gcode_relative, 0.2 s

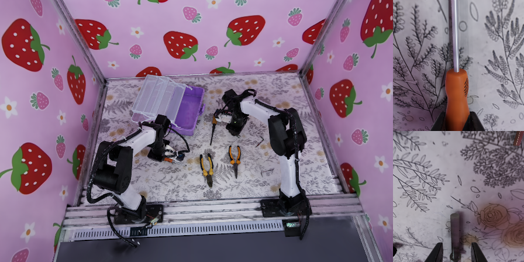R 358 -137 27, 0 0 -100, 82 -57 0, 28. L 246 215 21, -1 0 -100, -93 37 1, 23. Camera -166 48 971, 50 0 -87, -4 -100 -3

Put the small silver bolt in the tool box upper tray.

T1 G91 G1 X0.4 Y0.5 Z-1.1 A0.0 B0.0 C0.0 S27.9
T2 G91 G1 X0.0 Y0.0 Z0.0 A0.0 B0.0 C0.0 S16.4
